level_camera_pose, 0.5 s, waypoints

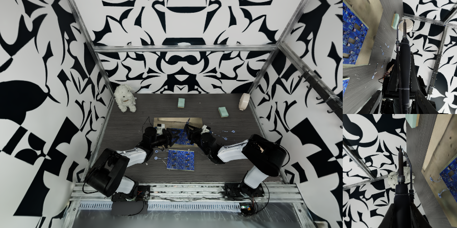R 97 754 462, -52 18 84, -8 96 -25, 23. L 37 744 407, 88 22 43, 10 -96 27, 44. Camera 900, 0 80 60, 100 0 0
R524688365448518584492596475023 L509686352588522543510404527044

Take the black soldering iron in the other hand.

R524688365448517584492596475000 L509685353587519546508403524045
